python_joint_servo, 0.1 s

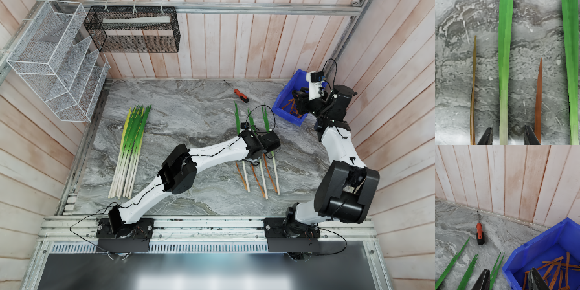R joints -16 83 57 6 -35 -12, 443 -336 250, 90 34 -29, 35 -94 0, 31. L joints -64 146 132 -64 -26 -68, 301 -145 38, 47 3 -88, 10 -99 2, 28. Camera -140 -26 895, 48 -1 -88, 0 -100 1
right.servo_j([-0.278, 1.447, 0.988, 0.113, -0.605, -0.216])
right.gripper.move(0.031)
left.servo_j([-1.110, 2.556, 2.298, -1.122, -0.451, -1.186])
left.gripper.move(0.028)

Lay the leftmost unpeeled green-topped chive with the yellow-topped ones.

right.servo_j([-0.279, 1.436, 0.974, 0.101, -0.624, -0.221])
right.gripper.move(0.032)
left.servo_j([-1.120, 2.565, 2.309, -1.151, -0.485, -1.190])
